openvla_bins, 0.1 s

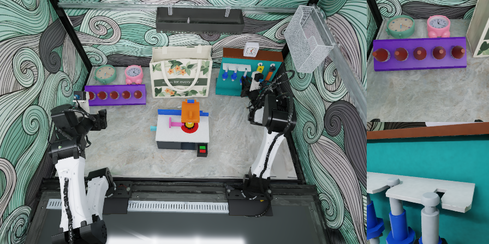R 313 -223 1032, -31 -86 40, 95 -25 19, 16. L -348 -39 789, 0 -49 87, 100 2 1, 79. Camera 931, 1 -51 -86

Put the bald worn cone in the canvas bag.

128 127 128 128 129 130 0 128 128 128 128 128 128 211
